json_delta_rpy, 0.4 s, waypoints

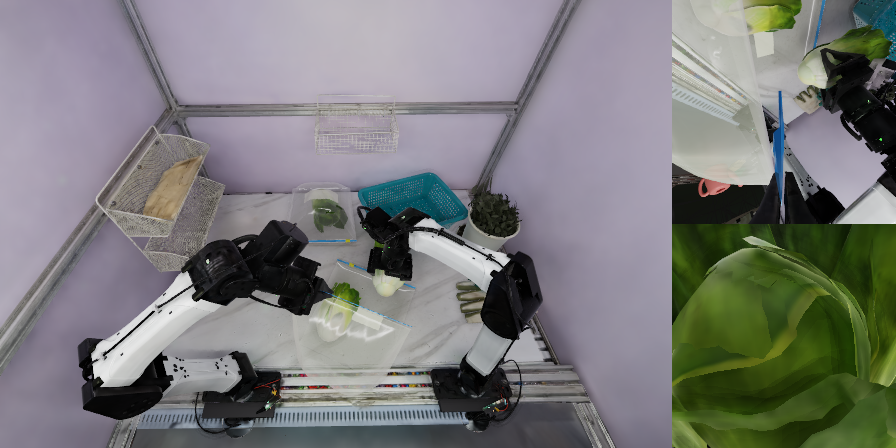R 257 -95 144, 7 2 -100, -23 -97 -3, 67. L 115 72 323, 16 -63 -76, 80 -37 47, 3. Camera -162 52 874, 65 0 -76, -1 -100 -1

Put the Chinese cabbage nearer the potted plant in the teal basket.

{"right": {"position": {"x": 151.7, "y": -62.0, "z": 34.5}, "rotation": {"roll": -3.5, "pitch": -11.9, "yaw": 16.6}, "grip": 0.68}, "left": {"position": {"x": -0.4, "y": 0.4, "z": -0.5}, "grip": 0.00}}
